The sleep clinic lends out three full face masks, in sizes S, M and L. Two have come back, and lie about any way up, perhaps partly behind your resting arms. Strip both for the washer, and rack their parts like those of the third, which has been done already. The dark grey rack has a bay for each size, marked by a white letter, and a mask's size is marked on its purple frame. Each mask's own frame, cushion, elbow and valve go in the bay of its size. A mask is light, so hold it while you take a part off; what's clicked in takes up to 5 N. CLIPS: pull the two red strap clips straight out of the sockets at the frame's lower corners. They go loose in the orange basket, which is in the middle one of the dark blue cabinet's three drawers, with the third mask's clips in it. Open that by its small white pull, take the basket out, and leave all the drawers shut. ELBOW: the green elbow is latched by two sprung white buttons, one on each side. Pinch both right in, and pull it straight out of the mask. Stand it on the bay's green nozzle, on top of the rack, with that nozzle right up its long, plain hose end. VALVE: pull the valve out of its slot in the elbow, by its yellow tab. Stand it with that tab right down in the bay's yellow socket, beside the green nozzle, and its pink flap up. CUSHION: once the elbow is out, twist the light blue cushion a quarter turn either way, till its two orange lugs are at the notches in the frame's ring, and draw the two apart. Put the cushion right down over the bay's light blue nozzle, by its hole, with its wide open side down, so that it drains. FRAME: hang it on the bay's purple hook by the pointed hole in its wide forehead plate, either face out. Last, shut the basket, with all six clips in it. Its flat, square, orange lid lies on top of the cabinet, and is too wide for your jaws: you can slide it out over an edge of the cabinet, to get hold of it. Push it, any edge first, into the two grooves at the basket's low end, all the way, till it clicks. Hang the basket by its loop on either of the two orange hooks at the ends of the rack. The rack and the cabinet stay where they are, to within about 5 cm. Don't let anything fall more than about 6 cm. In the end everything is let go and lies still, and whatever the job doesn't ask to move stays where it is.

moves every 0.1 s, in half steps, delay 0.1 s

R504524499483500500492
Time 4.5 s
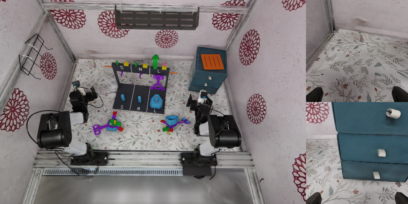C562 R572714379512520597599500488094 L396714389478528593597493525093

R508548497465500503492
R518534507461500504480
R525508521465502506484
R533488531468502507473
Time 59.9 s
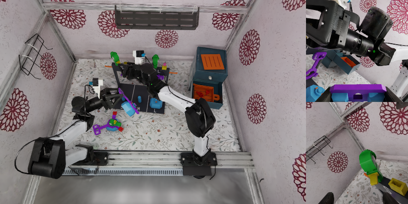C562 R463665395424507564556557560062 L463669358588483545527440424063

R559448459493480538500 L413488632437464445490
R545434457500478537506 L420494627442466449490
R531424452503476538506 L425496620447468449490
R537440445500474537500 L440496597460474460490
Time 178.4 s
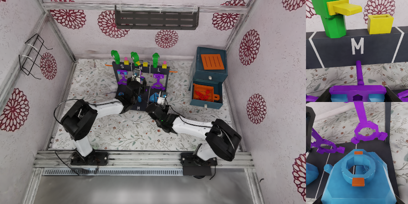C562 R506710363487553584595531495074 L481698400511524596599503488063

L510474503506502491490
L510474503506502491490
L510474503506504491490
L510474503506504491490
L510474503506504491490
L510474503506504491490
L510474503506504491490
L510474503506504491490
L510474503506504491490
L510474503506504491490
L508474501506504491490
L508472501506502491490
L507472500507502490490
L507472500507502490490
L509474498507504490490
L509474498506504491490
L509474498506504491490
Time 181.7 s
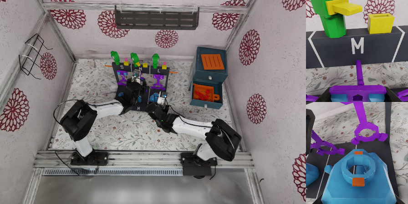C562 R506710363487553584595531495074 L481699399511524596599503488063

L508472497504502492490
L506470495504504489490
L508470497504504489490
L507468500504504489490
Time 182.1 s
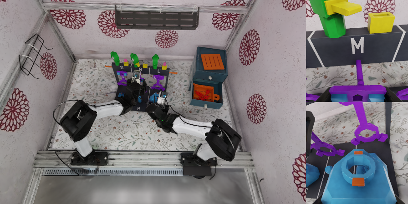C562 R506710363487553584595531495074 L481699398511525596599504488063

L507468500504502489490
L507468500504502489490
L507468500506502491490
L507468500506502491490
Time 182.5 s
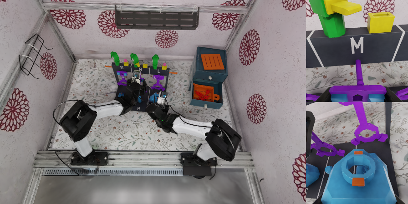C562 R506710363487553584595531495074 L481699398511525596599503488063

L506468501506502491490
L506470501506502491490
L506476501505502494490
L504484502
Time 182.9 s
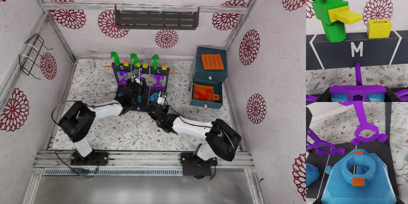C562 R506710363487553584595531495074 L482697398512523596599500487063

L504490502
L502492503
L502494503
L501496502
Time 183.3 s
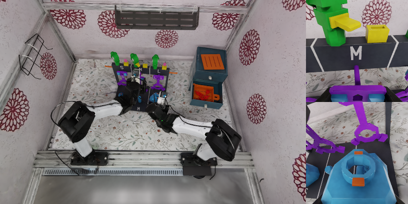C562 R506710363487553584595531495074 L482695398513522597599499487063

hold
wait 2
L499504508
L499504516503500500490
L500506520
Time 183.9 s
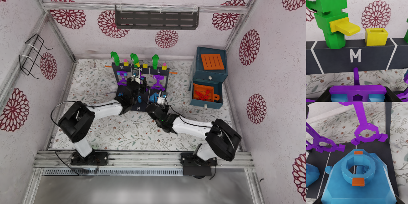C562 R506710363487553584595531495074 L482694399513521597599498487063

L501514522
L500516527
L503514530
L503516530
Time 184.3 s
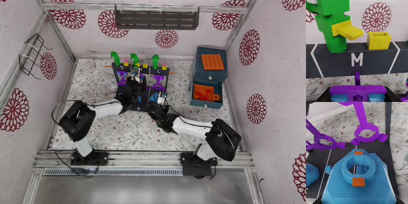C562 R506710363487553584595531495074 L482694400514520597599498487064

L500516537
L499518533
L499518526
L500520520
